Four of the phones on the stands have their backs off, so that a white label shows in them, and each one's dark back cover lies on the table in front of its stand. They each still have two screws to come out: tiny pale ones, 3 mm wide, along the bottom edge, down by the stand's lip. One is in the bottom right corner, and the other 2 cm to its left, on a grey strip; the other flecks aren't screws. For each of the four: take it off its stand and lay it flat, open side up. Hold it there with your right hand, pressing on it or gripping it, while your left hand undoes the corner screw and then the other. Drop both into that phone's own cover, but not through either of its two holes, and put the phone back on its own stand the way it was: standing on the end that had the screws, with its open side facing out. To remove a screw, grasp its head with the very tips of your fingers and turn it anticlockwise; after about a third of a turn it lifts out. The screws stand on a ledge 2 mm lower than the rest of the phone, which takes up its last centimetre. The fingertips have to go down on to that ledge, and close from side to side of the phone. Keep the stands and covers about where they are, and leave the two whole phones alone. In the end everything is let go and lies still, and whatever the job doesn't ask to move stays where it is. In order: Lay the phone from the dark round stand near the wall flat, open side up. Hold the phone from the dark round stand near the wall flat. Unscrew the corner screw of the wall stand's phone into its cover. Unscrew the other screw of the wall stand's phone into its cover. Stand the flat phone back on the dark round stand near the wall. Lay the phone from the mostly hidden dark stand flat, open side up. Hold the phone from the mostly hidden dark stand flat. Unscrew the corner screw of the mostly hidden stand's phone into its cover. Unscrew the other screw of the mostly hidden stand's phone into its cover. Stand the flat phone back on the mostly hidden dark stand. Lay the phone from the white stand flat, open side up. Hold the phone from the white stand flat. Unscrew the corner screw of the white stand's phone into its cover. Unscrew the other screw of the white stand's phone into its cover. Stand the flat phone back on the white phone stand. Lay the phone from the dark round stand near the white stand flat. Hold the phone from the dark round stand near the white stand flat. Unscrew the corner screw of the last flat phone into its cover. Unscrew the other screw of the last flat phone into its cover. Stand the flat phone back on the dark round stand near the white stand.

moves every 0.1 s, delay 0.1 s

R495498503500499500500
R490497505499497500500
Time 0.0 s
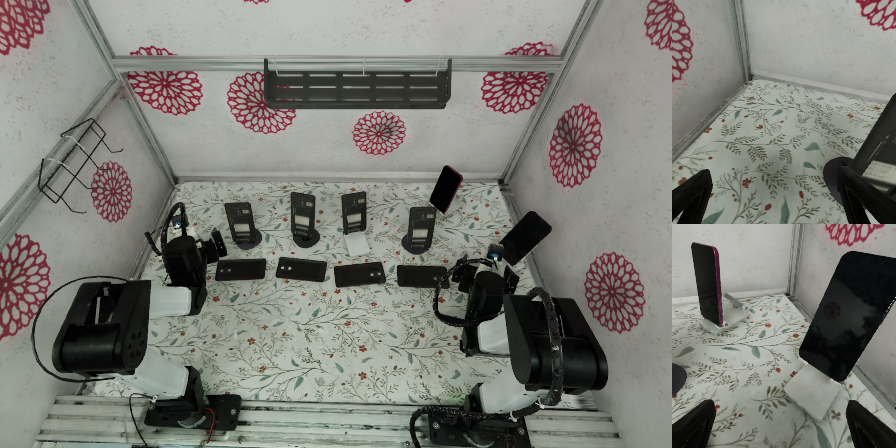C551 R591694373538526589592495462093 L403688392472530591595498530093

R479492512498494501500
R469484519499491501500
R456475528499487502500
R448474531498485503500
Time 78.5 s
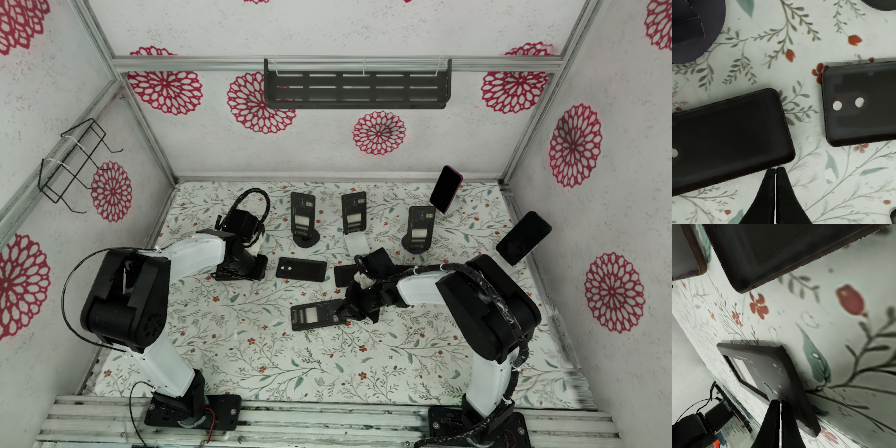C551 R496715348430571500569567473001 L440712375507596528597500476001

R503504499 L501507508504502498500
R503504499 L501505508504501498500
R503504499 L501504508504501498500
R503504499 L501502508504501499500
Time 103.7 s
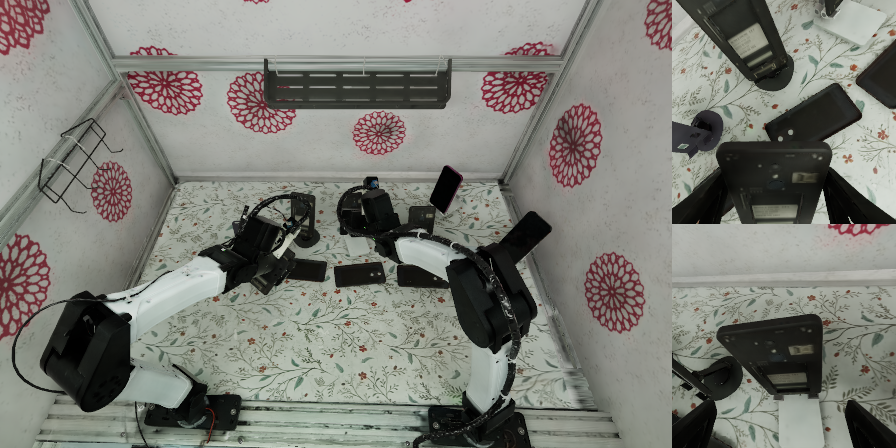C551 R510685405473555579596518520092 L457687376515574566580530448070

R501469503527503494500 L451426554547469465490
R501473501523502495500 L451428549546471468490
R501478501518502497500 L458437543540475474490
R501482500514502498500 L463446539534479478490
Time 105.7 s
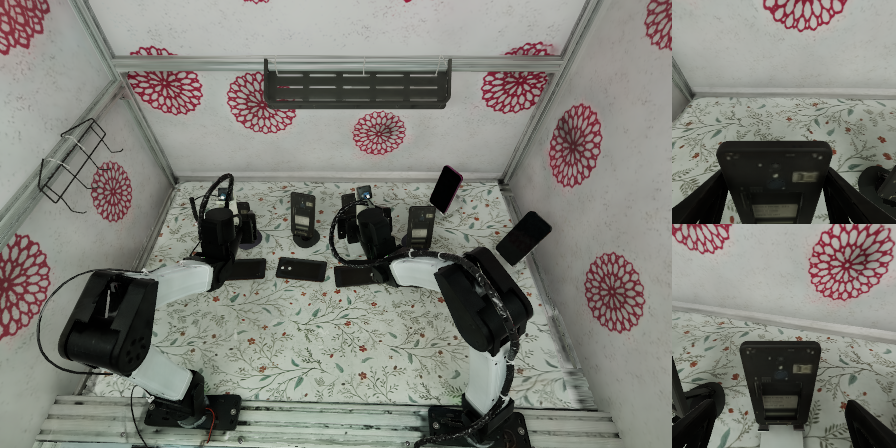C551 R510680406480531593598500521092 L430679403492534594600507506070

L500492500
L500495500
hold
L500503499
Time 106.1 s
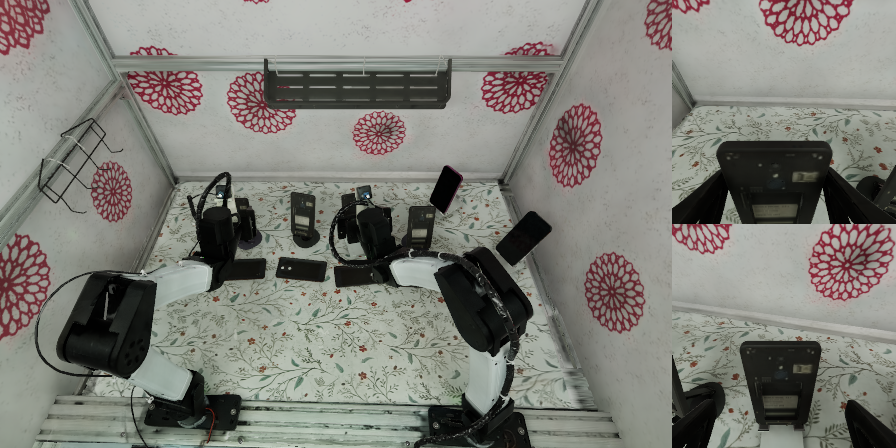C551 R510680406480531593598500521092 L430675404492530595600506507070

L500503499
L500503499
L500503499
L500503499
L500503499
L500503499
L500503499
L500503499
L500503499
L500503499
L499503499
R499501504 L499504500
R498503508 L499505502
R496505517501499500500 L499506505
R495508527 L498508509
R494512529501499500500 L498512511
R497517527 L498511512
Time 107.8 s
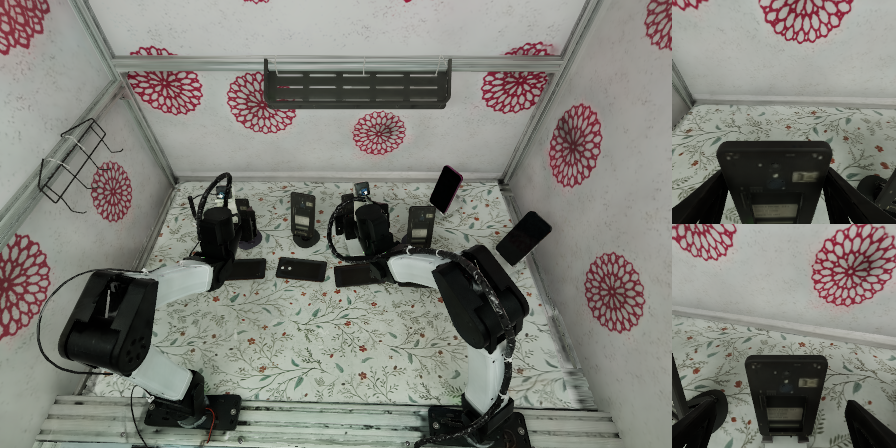C551 R508679409479529593598501522092 L430677404492531595600506507070

R499515521 L499509511
R499509518501500500500 L500506510503501499490
R499507514 L500506508
R500508511 L500507506
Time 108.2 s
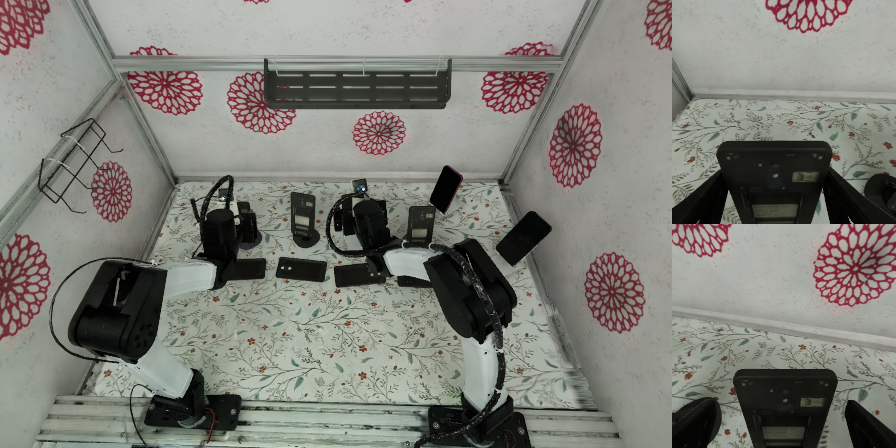C551 R508681413479530593598500522092 L429681406491532594600506507070

R501509509 L500508504
R501508509 L500509502
R501508509 L500509501
R501508509 L500509501
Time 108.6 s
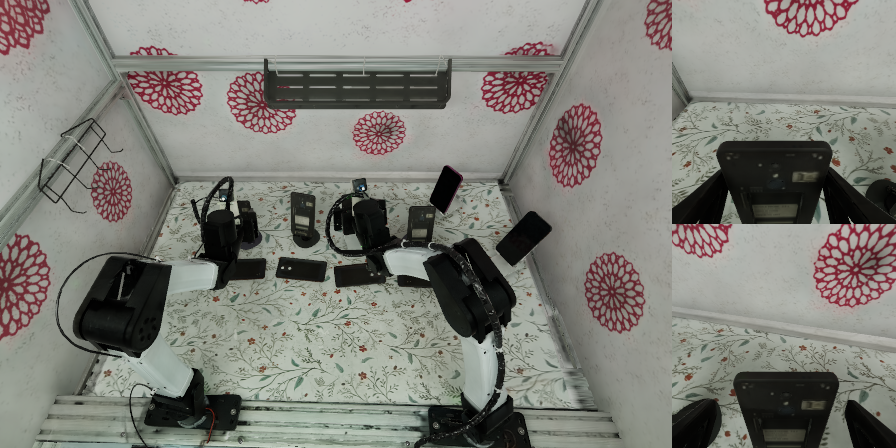C551 R507681413479530593598500522092 L429682407491529595600505507070

R501507508 L500508501
R500503505 L500508500
R499498502 L500508500
R499496501 L500508500
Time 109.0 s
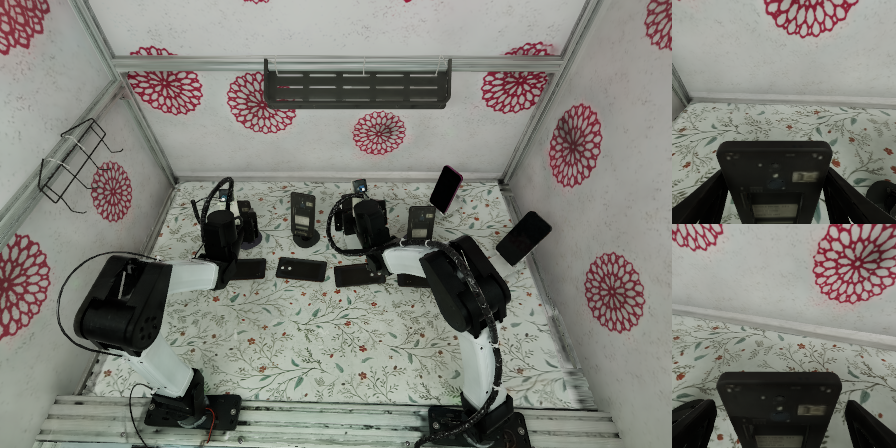C551 R508684415480530593598500521092 L429682407492529595600505507070

R499498500 L500508500
L499506500
L500502500
hold
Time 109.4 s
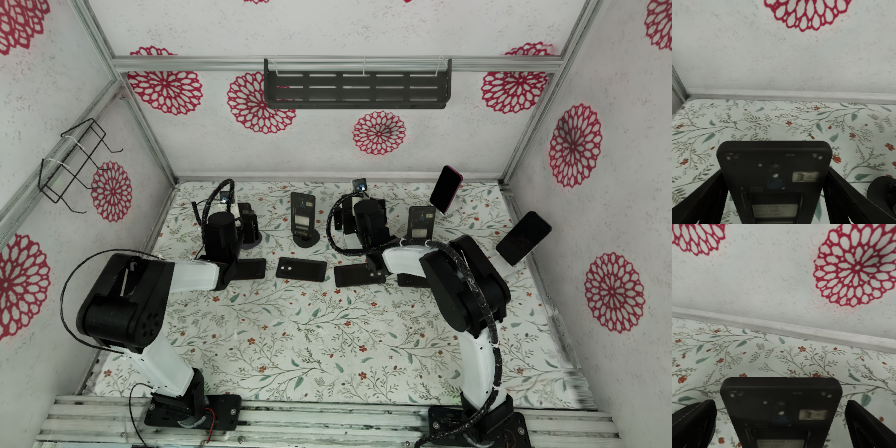C551 R508683416479529593598500522092 L429684407492530595600505507070

hold
hold
R500500500500500500460 L500500500499500500525
R500500500500500500460 L500500500499500500525
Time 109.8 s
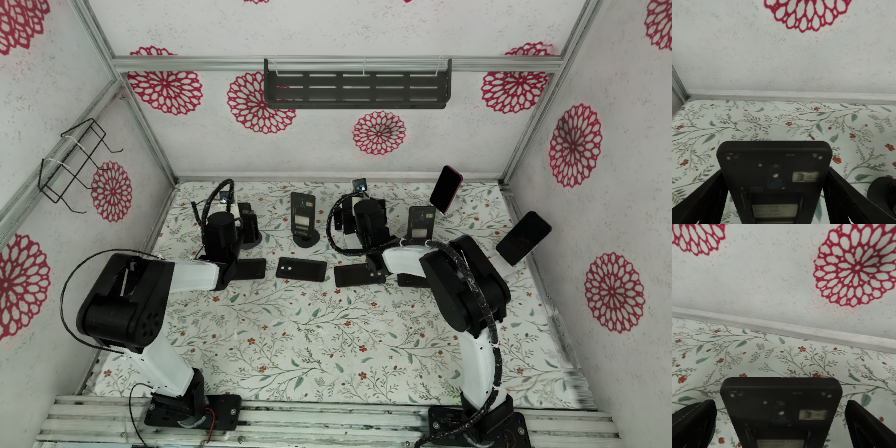C551 R508683416479529593598500522083 L429684407492530595600505507070

R500500500500500500460 L500500500499500500522
R500500500500500500460
R500500500500500500460
R500500500500500500460
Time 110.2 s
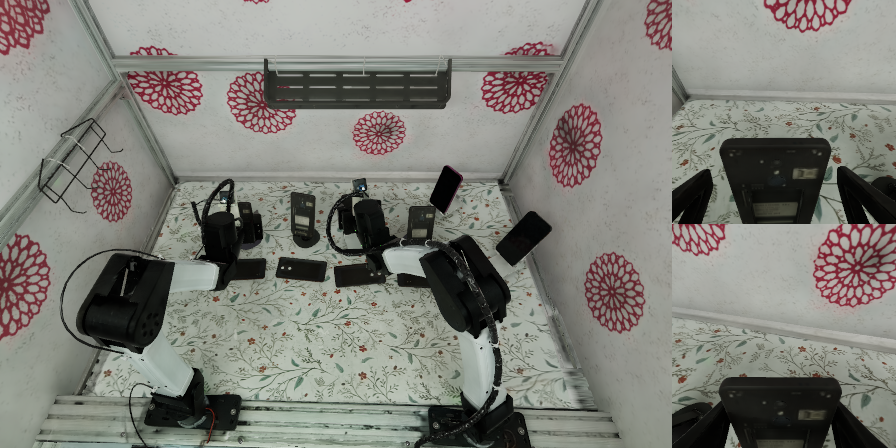C551 R508683416479529593598500522070 L429684407492530595600505507093

hold
hold
hold
L500498500
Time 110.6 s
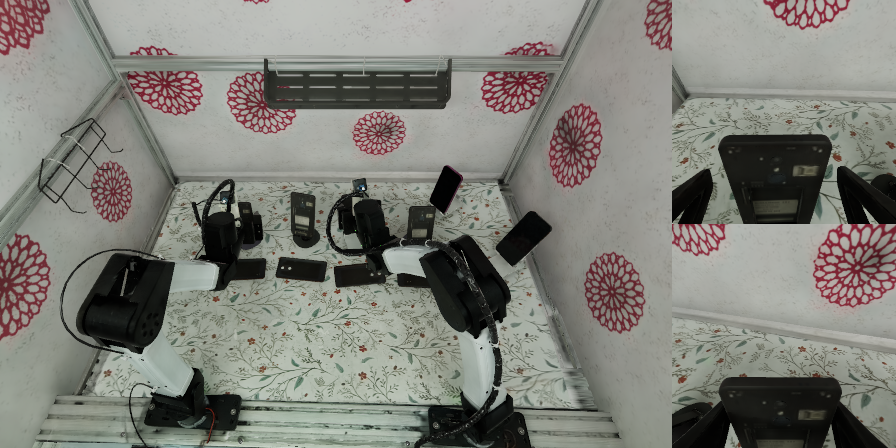C551 R508683416479529593598500522070 L429685407492531595600505507093

R500497500 L500497501
R500493500 L500496501
R500484500 L500496501
R501475500 L500496501
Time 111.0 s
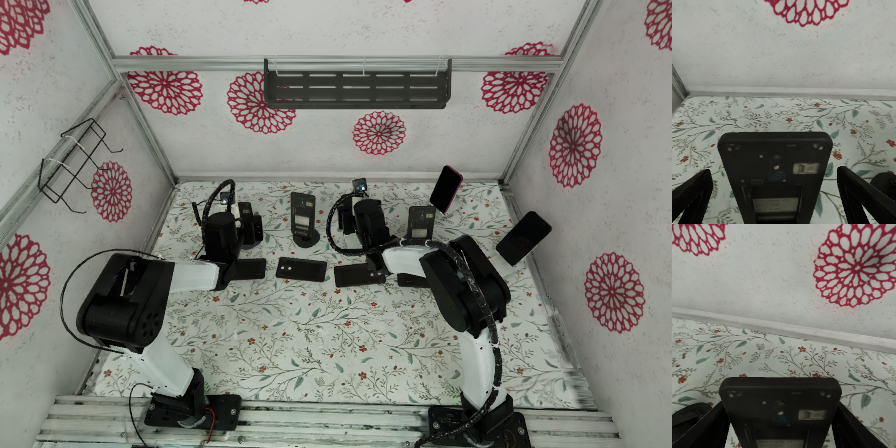C551 R508683416479529593598500522070 L429685407492532594600506506093

R501472500 L500496501
R502470499 L500496501
R502472498 L500496501
R503475497 L500497501
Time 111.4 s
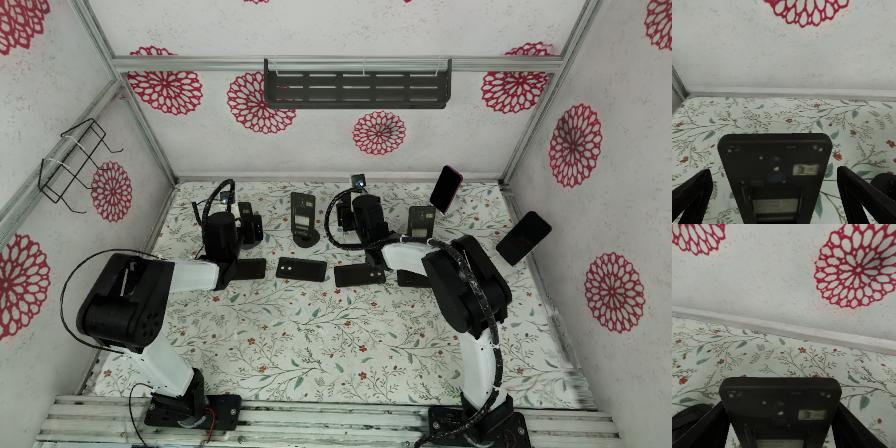C551 R507681416479531593598500522070 L429685407492531595600505506093

R503478497 L500498500
R503480498
R503480498503500502490
R502479498503500502490
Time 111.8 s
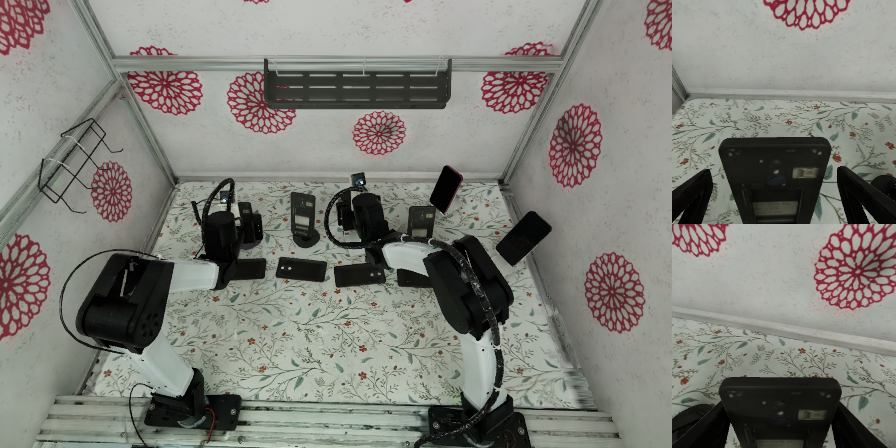C551 R507680416479531593598499522070 L429684407492531595600505507093

R502481498503500501490
R502488499
R501497500
R501504500
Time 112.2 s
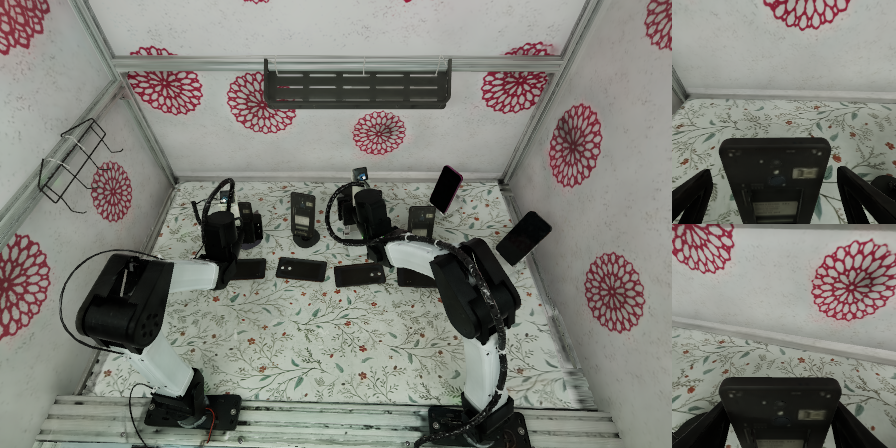C551 R508674416479528594598500522070 L429684407492531595600505507093

R500505500
R500504500
R500504500
R500504500
R500503500
R500503500
R500503500
R500503500
R500503500
R500503500
R500503500
R500503500
R500503500
R499503500
R500503500
R501501494 L500498494
R503498489 L501497488
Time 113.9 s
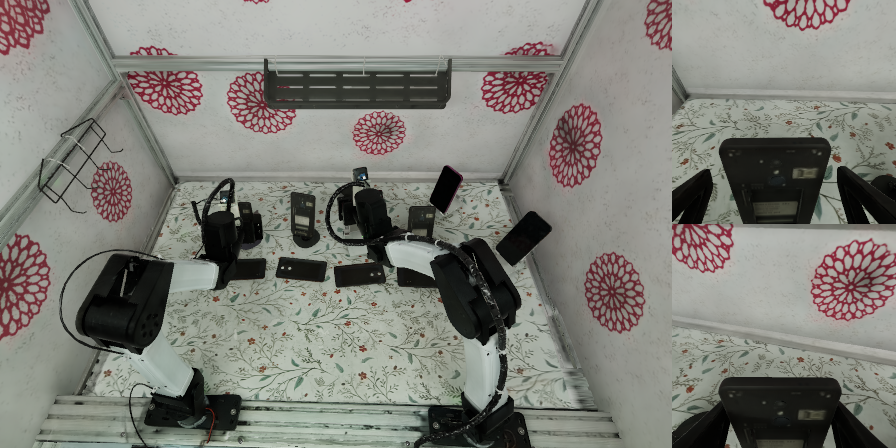C551 R508674416479528594598500522070 L429684407492531595600505507093

R507495477498504503490 L504497475497501501500
R512488467497508506490 L507499466493502502500
R513485458492517514490 L516509455487508507500
R510488453488523521490 L524521447481513512500
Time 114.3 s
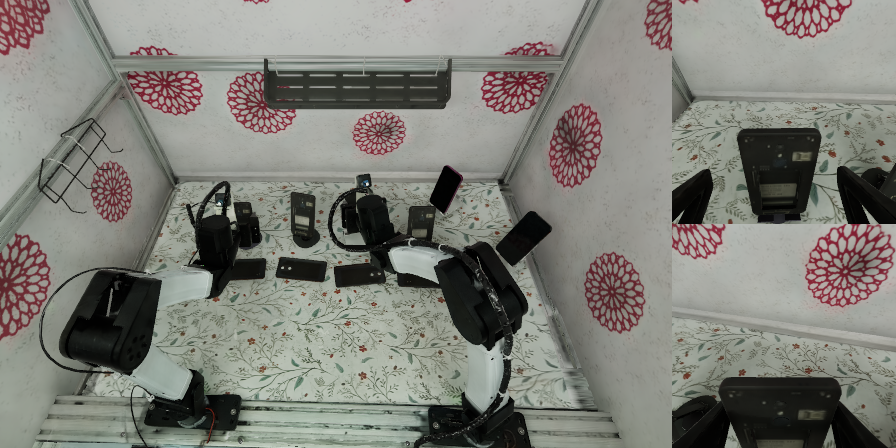C551 R511676410482533593598501518070 L430679400494529595600505505093

R506507448479530526490 L533537436473519517500
R506529444470534527490 L538548429467523520500
R507543441462537525490 L541554423464526522500
R508543439460539524490 L539559419462527523500
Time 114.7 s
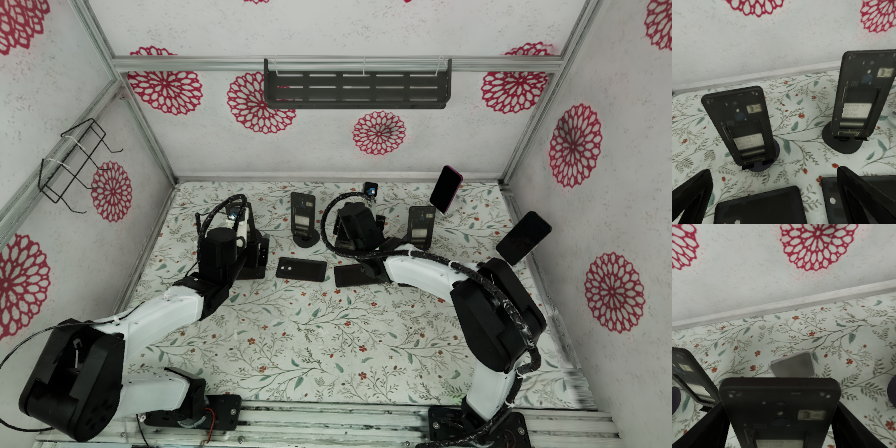C551 R508676396493548587596526493070 L442679383507543590598515485093

R510545434457540521490 L535560419462526525500
R511556428453539518490 L530556421464525525500
R512563422448536515490 L524544430469521523500
R511561417447535514490 L519532439473518520500
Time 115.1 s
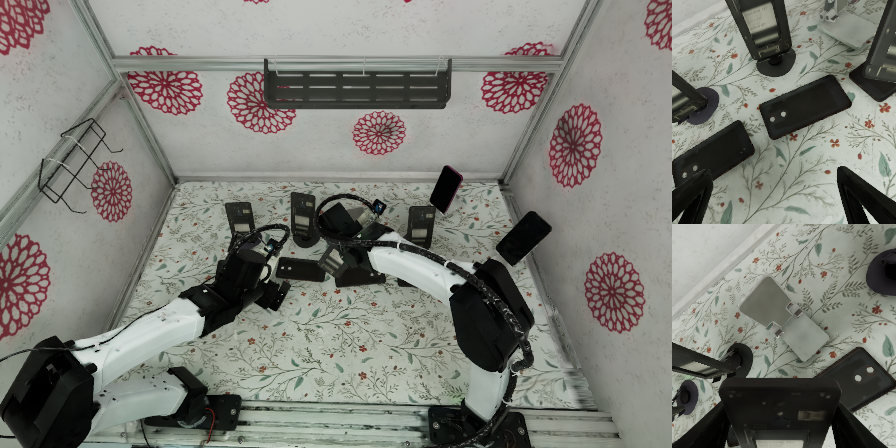C551 R506684381502577564578539451070 L456693360520570568584524451093

R510552418449535514490 L512526452478514517500
R508545419451534514490 L507523459481510514500
R508539429457531512490 L501519469485506512500
R508535437461527510490 L500514476488504509500
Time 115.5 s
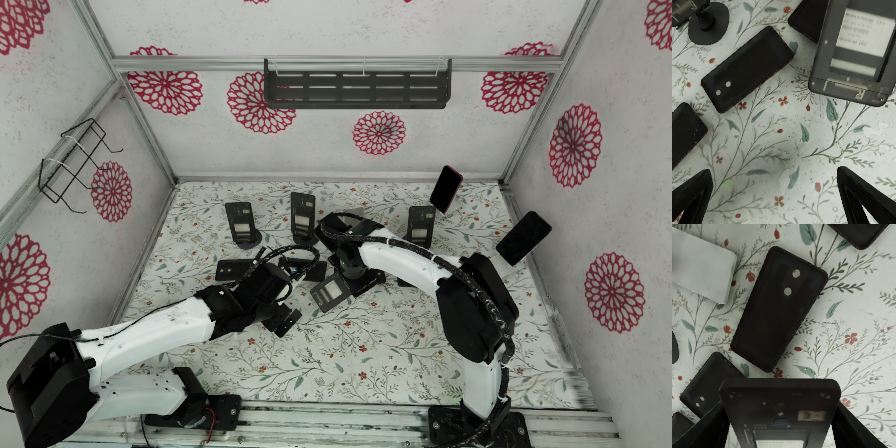C551 R506697364500596529556524420070 L463698348520583553572524435093

R510538452469522507490 L498510485491502507500
R509539464476517505490 L497508489493501506500
R505538478485511503490 L496506492495500505500
R502535488492507501490 L497505493495500505500
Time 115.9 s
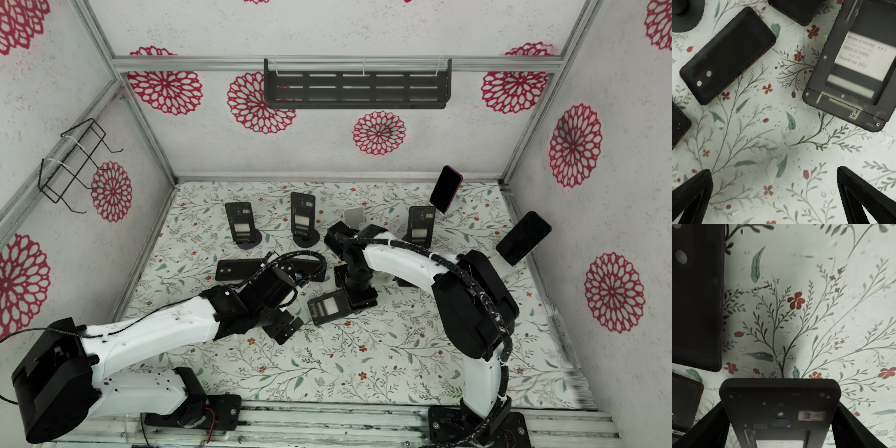C551 R506706352489599502533506406070 L464700344518587547568523430093

R503530492495504499490 L497505494496500504500
R506526491495503498490 L497505494496500504500
R508522488494502496490 L497504494496500504500
R511520486493502495490 L497503496497500503500
